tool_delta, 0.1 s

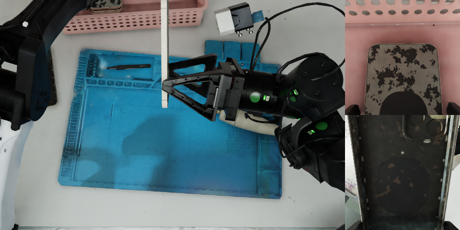R 1 546 240, -99 -9 13, 1 78 63, 70. L -154 829 614, -4 80 60, 100 1 6, 82. Camera 859, 0 95 32, 100 0 0

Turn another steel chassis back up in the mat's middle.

R500500500500500500459 L520501477498506499501
